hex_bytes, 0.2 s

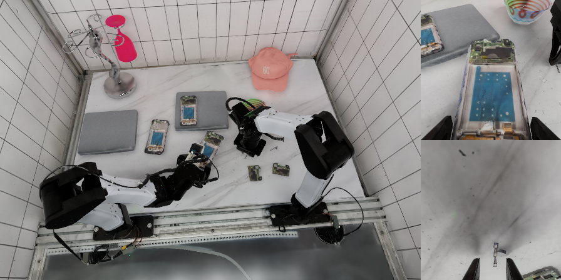R 131 878 417, -1 100 -1, 86 0 -51, 23. L -48 828 363, 39 50 78, 90 0 -44, 73. Camera 901, -1 88 48, 100 1 0

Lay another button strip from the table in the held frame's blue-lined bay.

8027FE7F9800800800C00800800800800800800A83
